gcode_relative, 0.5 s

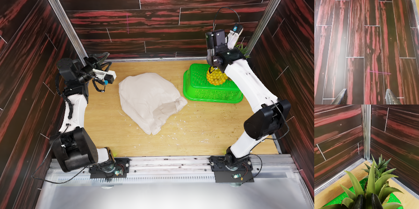R 437 -291 361, 70 -64 -33, -68 -73 -3, 10. L 390 273 360, 75 -66 -2, -3 0 -100, 46. Camera -179 42 884, 52 2 -85, -1 -100 -3

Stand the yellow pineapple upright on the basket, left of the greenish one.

T1 G91 G1 X64.6 Y26.8 Z-25.2 A-4.3 B-1.3 C0.4 S0.0
T2 G91 G1 X0.0 Y0.0 Z0.0 A0.0 B0.0 C0.0 S46.4
